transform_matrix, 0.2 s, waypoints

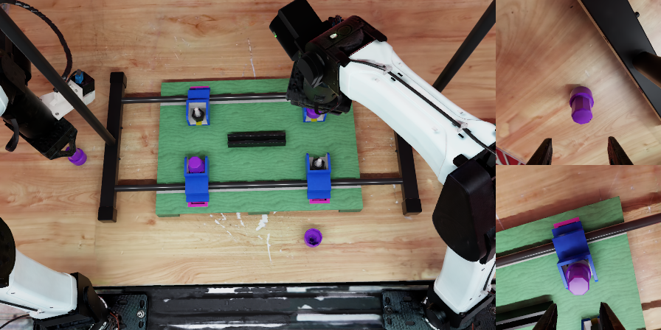R 358 -101 120, 23 -5 -97, -26 -96 -1, 38. L 299 366 87, -1 1 -100, -63 -78 0, 44. Camera -7 3 846, 32 3 -95, -1 -100 -3
right matrix: 0.935 -0.265 0.234 0.358 -0.260 -0.964 -0.052 -0.101 0.240 -0.012 -0.971 0.120; gripper: 0.038
left matrix: 0.779 -0.627 -0.005 0.299 -0.627 -0.779 0.006 0.366 -0.008 -0.002 -1.000 0.087; gripper: 0.044

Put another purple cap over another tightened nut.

right gripper: 0.037
left matrix: 0.921 -0.388 0.012 0.302 -0.388 -0.922 -0.001 0.364 0.011 -0.003 -1.000 0.071; gripper: 0.045
